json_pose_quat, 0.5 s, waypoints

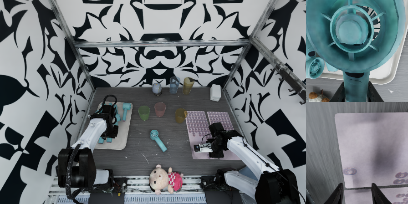R 159 -283 52, 7 -1 -100, 100 1 7, 41. L 254 322 95, 13 13 -98, -4 -99 -14, 31. Camera -119 66 887, 62 -1 -78, -1 -100 0
{"right": {"position": [0.159, -0.283, 0.052], "rotation": [0.025, 0.704, 0.710, 0.021], "gripper": 0.041}, "left": {"position": [0.254, 0.322, 0.095], "rotation": [0.068, -0.995, 0.023, -0.066], "gripper": 0.031}}

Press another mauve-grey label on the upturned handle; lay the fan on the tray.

{"right": {"position": [0.152, -0.286, 0.027], "rotation": [0.008, 0.707, 0.707, 0.008]}, "left": {"position": [0.266, 0.334, 0.100], "rotation": [0.104, -0.989, 0.024, -0.102], "gripper": 0.018}}
